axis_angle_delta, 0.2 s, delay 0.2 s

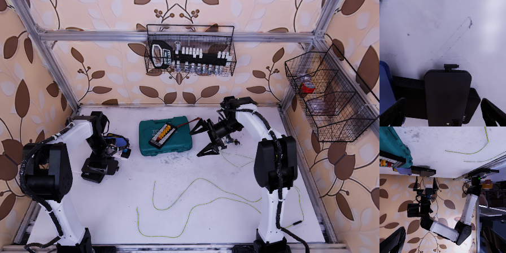R 343 -78 211, -23 85 -48, -97 -26 0, 92. L 350 293 74, 0 -3 -100, -100 10 -1, 92. Camera -145 -45 895, 64 -1 -77, -1 -100 1

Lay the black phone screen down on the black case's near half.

right rotation: -0.17 0.98 0.15 0.1; gripper: 9.3
left position: -0.2 4.2 3.1; rotation: 0.36 0.80 0.47 1.5; gripper: 9.3
